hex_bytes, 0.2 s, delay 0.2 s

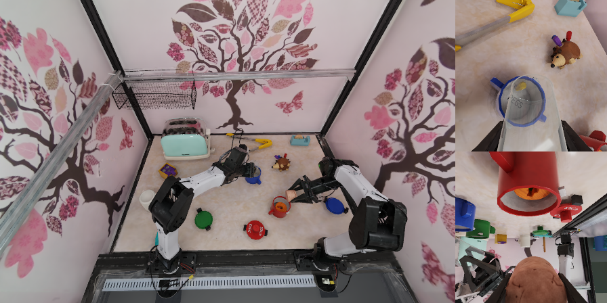R 269 720 361, -78 63 -4, 3 -3 -100, 47. L 99 748 520, 54 67 51, 84 -39 -38, 53. Camera 879, -1 76 65, 100 1 0

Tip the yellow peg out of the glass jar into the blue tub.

800800800800800800FCD82D81B80A87073D7DBDF1
